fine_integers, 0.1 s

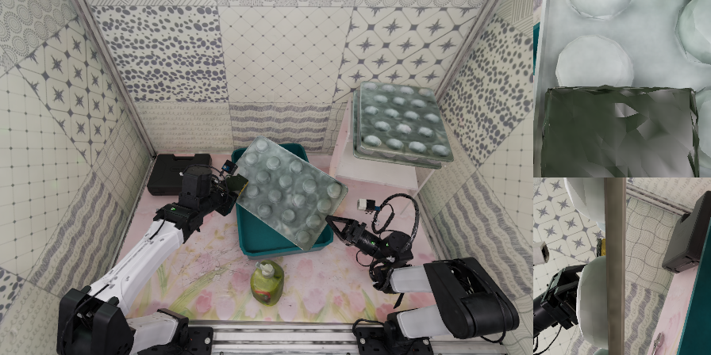R 282 -136 202, 56 82 11, 35 -11 -93, 4. L 365 165 237, 75 -37 -55, -53 -83 -17, 51. Camera -119 55 884, 64 0 -77, 0 -100 0
28195,-13605,20185,-14998,1800,-7737,359,36534,16511,23698,25246,-8586,14223,5093

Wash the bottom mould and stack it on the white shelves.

27799,-13593,21428,-14627,1338,-8055,0,34484,12777,24208,24836,-8607,14649,4659
